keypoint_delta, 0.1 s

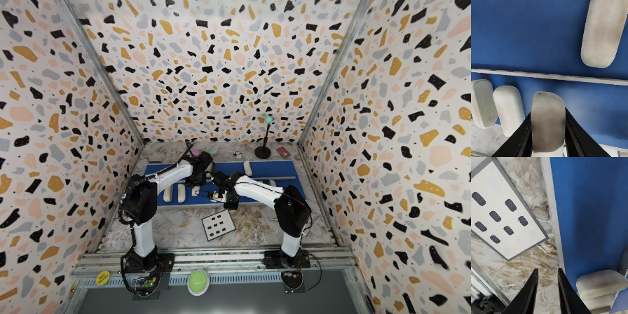R 4 791 372, -1 99 10, 13 -10 99, 27. L -193 786 487, -18 96 22, 98 15 12, 36. Camera 873, 2 75 66, 100 -3 0

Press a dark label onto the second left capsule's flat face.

R474495444506499486470501493 L497460494484498498517503503
